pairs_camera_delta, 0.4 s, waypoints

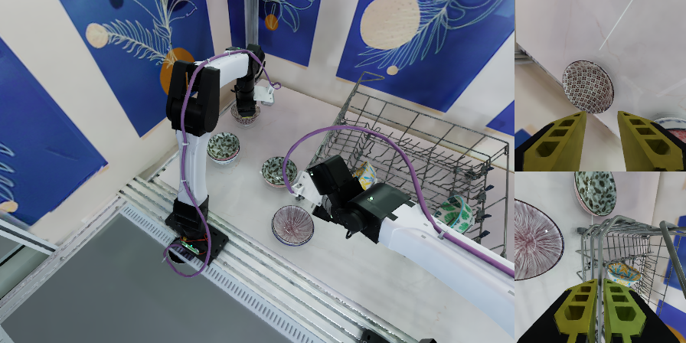R 183 61 618, 11 -5 99, 42 -90 -9, 5. L -42 -235 887, -3 27 96, 11 96 -27, 38. Camera 708, 0 -58 -82

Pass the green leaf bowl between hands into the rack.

R: position x=+30 y=-21 z=+8 rotation rx=+0.3 ry=+1.2 rz=+0.2 grip=-5 | L: position x=+0 y=+0 z=+0 rotation rx=-0.1 ry=+0.0 rz=+0.0 grip=+1
